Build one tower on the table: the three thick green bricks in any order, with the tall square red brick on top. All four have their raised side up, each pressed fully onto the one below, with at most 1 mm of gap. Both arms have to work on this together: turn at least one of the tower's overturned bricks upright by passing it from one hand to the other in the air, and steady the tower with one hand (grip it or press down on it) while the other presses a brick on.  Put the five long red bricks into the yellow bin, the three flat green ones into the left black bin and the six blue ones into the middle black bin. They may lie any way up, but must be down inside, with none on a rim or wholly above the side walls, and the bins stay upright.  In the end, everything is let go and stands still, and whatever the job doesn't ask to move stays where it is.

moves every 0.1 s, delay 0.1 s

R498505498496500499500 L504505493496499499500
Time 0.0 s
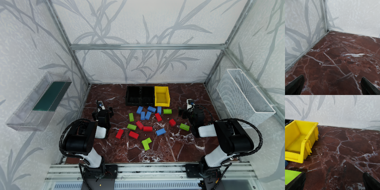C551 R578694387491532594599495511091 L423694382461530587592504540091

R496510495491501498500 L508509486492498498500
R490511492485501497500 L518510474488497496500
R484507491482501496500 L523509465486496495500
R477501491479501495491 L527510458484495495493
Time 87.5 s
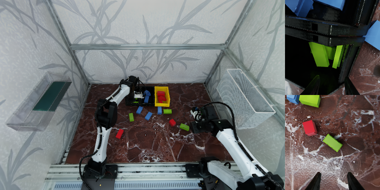C551 R581687343491590542597500523041 L474700403499596527519527406041

L486489436501463482500
L486492432501460481500
L485493428500458480505
L485494426500457480505
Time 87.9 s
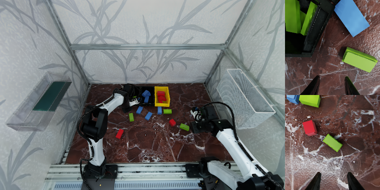C551 R581687343491590542597500523041 L466700374501597524560518422043

L485495425499457481505
L484498424498458482500
L486499430498462483500
L487501436498466485500
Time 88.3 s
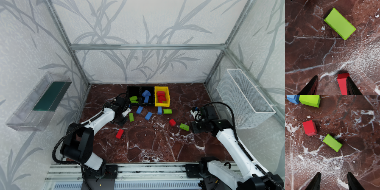C551 R581687343491590542597500523041 L460700353505597524585508448046

L493508457499476489500
L497516473499486493500
L500517486498493496500
L502513492499498497500
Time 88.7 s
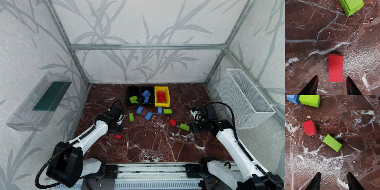C551 R581687343491590542597500523041 L457704342507597524594501466046

L503506496
L504504496
L503504495
L502503495
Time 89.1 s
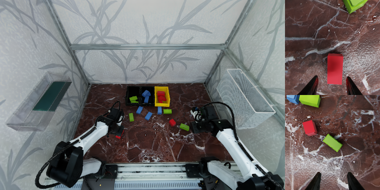C551 R581687343491590542597500523041 L457705342508597525595500468046

L502503495
L502503494
L502502495
L501500497
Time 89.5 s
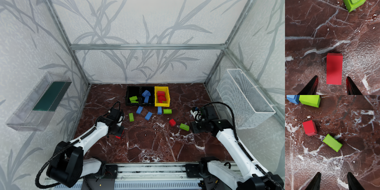C551 R581687343491590542597500523041 L457706341509597523594499467046

hold
L501498500
hold
hold
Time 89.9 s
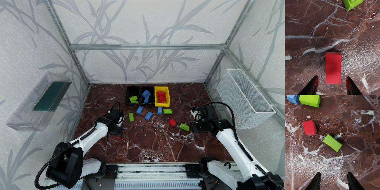C551 R581687343491590542597500523041 L458706341509597524594499467046

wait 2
L502505505
L504511510502500499500
L505522512
L505531512
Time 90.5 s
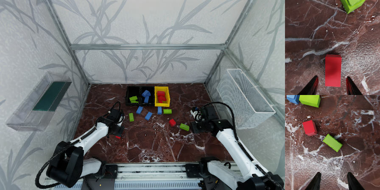C551 R581687343491590542597500523041 L458708342510596525594499467046

L504528509500500500500
L504521508
L503513508501500500500
L502511506
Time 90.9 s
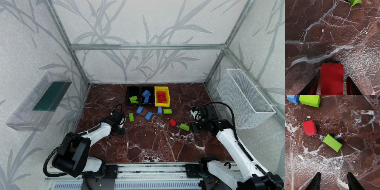C551 R581687343491590542597500523041 L459716344510597524594499466046

L501510504
L500509502
L499509501
L499509500
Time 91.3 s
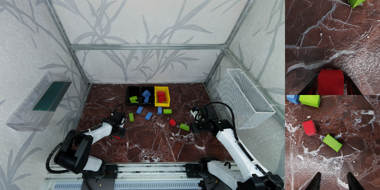C551 R581687343491590542597500523041 L459718344510596525594499466046

L499508499498500501473
L498507498498500501473
L497503495497500501484
L497500493496500502489
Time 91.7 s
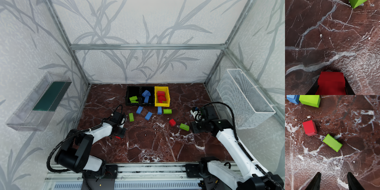C551 R581687343491590542597500523041 L459718345510596525594499466031

L497490492495500502470
L496480490495500502470
L506464503500503500470
L517452517504506498490
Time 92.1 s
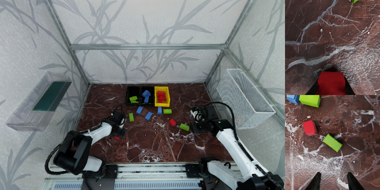C551 R581687343491590542597500523041 L459714343510597524594499466031

L535455537509512496490
L546463550512517494490
L552473556513520495490
L555477559514520495490
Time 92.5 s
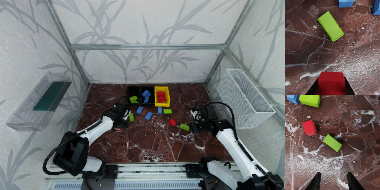C551 R581687343491590542597500523041 L474700359520592533587499451031

L558474563517520495490
L559470566520520495490
L559470567521520495490
L559470567521520496490
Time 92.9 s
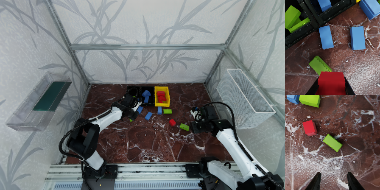C551 R581687343491590542597500523041 L489694375530586542578503437031

L559470566522519497490
L560470566522519497490
L559471565523518497490
L559471565523518498490
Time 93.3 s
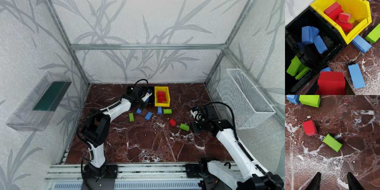C551 R581687343491590542597500523041 L509685398542574552564517425031

L559473564524517498490
L560474564524516498490
L556486560522514498490
L552498555520512499490
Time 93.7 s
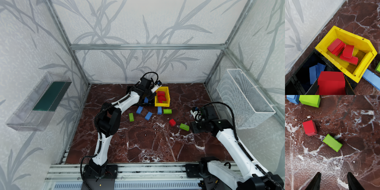C551 R581687343491590542597500523041 L525679415551562560554531422031

L541513544515509500490
L532523535512506500490
L525529527508505499490
L521531524507503499490
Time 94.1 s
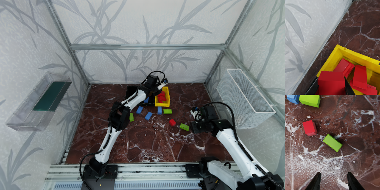C551 R581687343491590542597500523041 L536687427555556562548540422031

L517528520506502498490
L514525516505502498490
L510516511504501498490
L507510510504501498490
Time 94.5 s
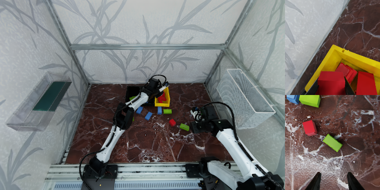C551 R581687343491590542597500523041 L540695430556555562547541422031

L504506508503501498490
L504503508504500498490
L504502507503500499490
L504502507503500499490
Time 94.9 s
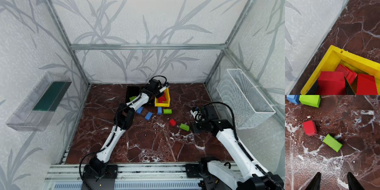C551 R581687343491590542597500523041 L540695430556554562547541422031

L502503507503500499490
L501505506
L501506505
L502503503
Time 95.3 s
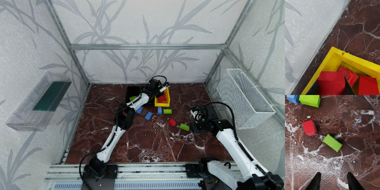C551 R581687343491590542597500523041 L541697431557553563547542422031

L501499502
L501495502
L500494502
L500495501
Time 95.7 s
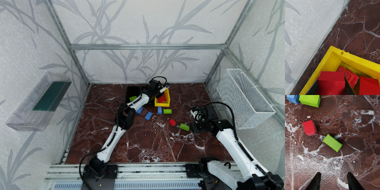C551 R581687343491590542597500523041 L541697432557552563547543423031

hold
hold
hold
L499501499499500500514
L498502498499500501510
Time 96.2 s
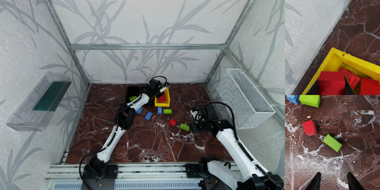C551 R581687343491590542597500523041 L541696432557552564547543423031

L498494497498500501509
L498486496497499501500
L488481480488495501500
L478477464481491502500
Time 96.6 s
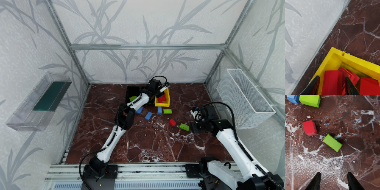C551 R581687343491590542597500523041 L541695431557553563547541422041

L464480442471485504500
L456475429467480505500
L453476422465476506500
L450486418464474507500
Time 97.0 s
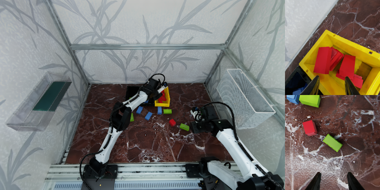C551 R581687343491590542597500523041 L531689414546572552557521420041

L448497417463472510505
L445504416463471512505
L449515422467471512505
L451524425471472512500
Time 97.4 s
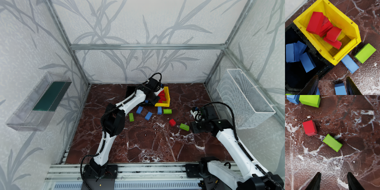C551 R581687343491590542597500523041 L520687392531588536574502432046

L461538442479478511500
L471546460486484509500
L481540477492490506500
L487529488497494503500
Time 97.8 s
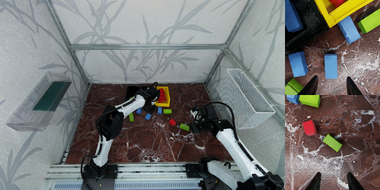C551 R581687343491590542597500523041 L511702376517596521584497445047

L492515495499496502500
L493510496500497502500
L492505496499497503500
L491506494498498503500
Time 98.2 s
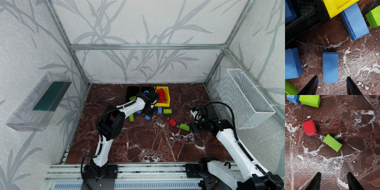C551 R581687343491590542597500523041 L511704377518596522584497446047

L490505493498498504500
L491505493498498504500
L490506492497498504500
L490505492497498504500
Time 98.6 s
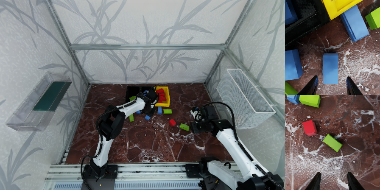C551 R581687343491590542597500523041 L511705377518596523584497446047

L491505492497498504500
L493502494498499503500
L495501495
L497499497
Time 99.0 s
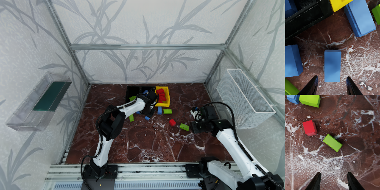C551 R581687343491590542597500523041 L509706376514597521585499448047

L499498499
L501496500
L501496501
L501496501
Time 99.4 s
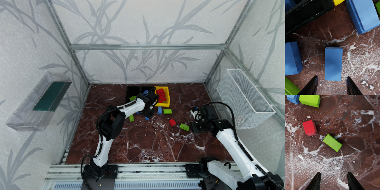C551 R581687343491590542597500523041 L509707375513597520585499448047

L501496501
L501496501
L501496501
L501497501
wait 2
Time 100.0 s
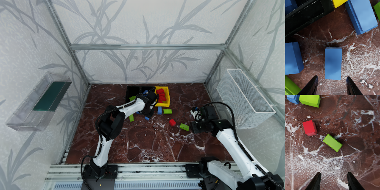C551 R581687343491590542597500523041 L509706375514597521585499448047

hold
L504509505501500499500
L508519510
L509529511
L508539511
L505541507
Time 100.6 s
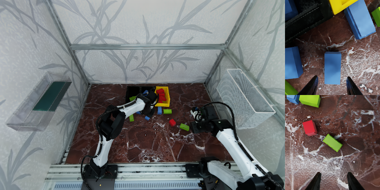C551 R581687343491590542597500523041 L511710378516596523585498448047

L502537504
L501531502
L501528502
L500529501
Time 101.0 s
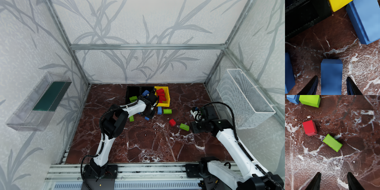C551 R581687343491590542597500523041 L512714379516596524585498448047

L498530499497500502500
L497528498497500503472
L497525497496500503472
L496515496496500503484
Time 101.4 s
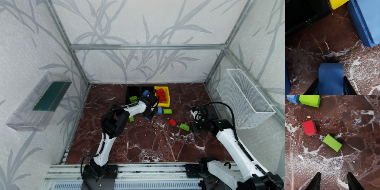C551 R581687343491590542597500523041 L512716379516596523585498448031

L495507495496500503489
L494497494496501504470
L494488494496502504470
L494471506501509507470
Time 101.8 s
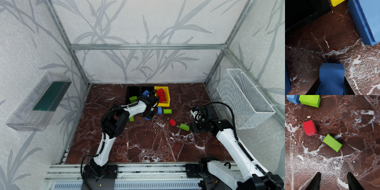C551 R581687343491590542597500523041 L511715377514597521585499448031

L495455519506517508490
L496449542514530513490
L492454557518539518490
L487467567520543524490
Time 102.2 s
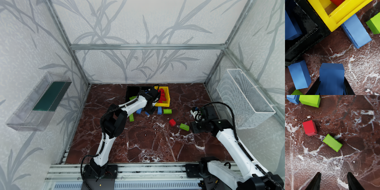C551 R581687343491590542597500523041 L513693391515592535568516428031

L484485569518543529490
L486509561515538530490
L490520555513533527490
L493537539509524521490
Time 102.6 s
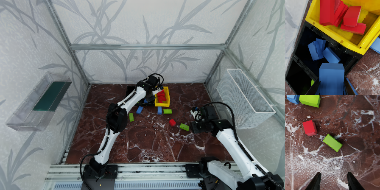C551 R581687343491590542597500523041 L511688409510587548537541417031

L496546530506516515490
L497549519503509509490
L498549513501505505490
L497542509500502503490
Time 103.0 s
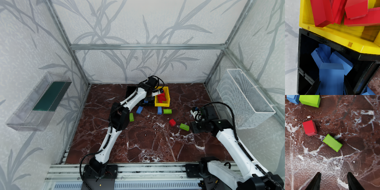C551 R581687343491590542597500523041 L510697414507586550520548415031

L497534508
L497526508
L497522508
L497518507
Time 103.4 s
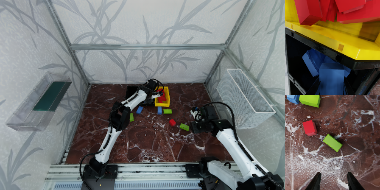C551 R581687343491590542597500523041 L510702414506586550519548415031

L497516507
L497517506
L496517506
L496517505
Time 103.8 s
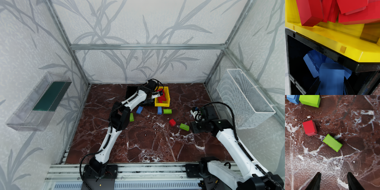C551 R581687343491590542597500523041 L510703416507586551520549415031

L497516502498500502490
L499509500
hold
L502496500
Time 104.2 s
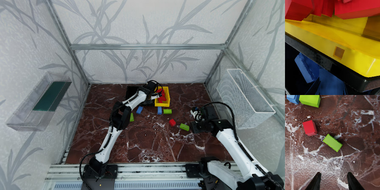C551 R581687343491590542597500523041 L509707416505587550519548414031

L502496500
L502496500
L502496500
L502496500
L502496500
L501496500
L501498500
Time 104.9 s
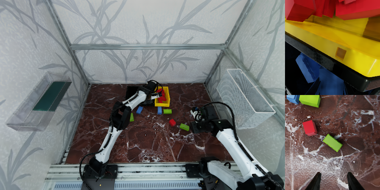C551 R581687343491590542597500523041 L509706416505586550519549415031

hold
hold
hold
hold
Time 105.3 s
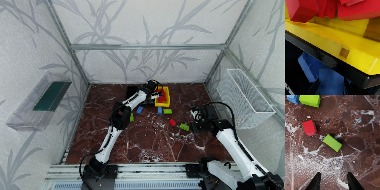C551 R581687343491590542597500523041 L509706416505586550519549415031

hold
hold
L499501499499500500514
L499501498499500500510
L498492496498500501509
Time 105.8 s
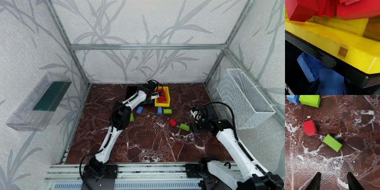C551 R581687343491590542597500523041 L509706416505587550519548414042

L498483494497499501500
L497460493498495496500
L496445492499491492500
L491456483498483484500
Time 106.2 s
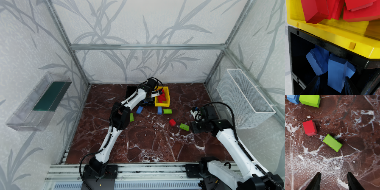C551 R581687343491590542597500523041 L508697416505587550524547415041

L488464475498476477500
L481481466497469472500
L481489468498465467500
L479499466497460463505
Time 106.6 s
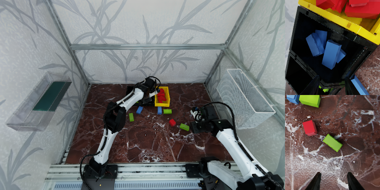C551 R581687343491590542597500523041 L502695404507589546549537421041

L477505464496456460505
L478505464496457462505
L481502467497459464500
L490502481500471473500
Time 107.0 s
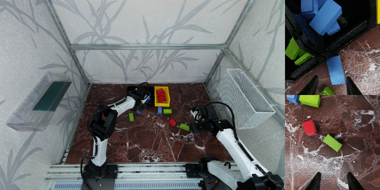C551 R581687343491590542597500523041 L491703387514590542586510450047

L496506492502482481500
L502505501503491488500
L502504502502495492500
L501499502502497494500
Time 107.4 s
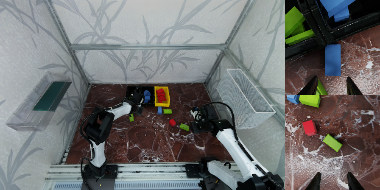C551 R581687343491590542597500523041 L490706385517588544591502459047

L500498502501498495500
L499500500501498496500
L498500499500498497500
L499500498500499497500
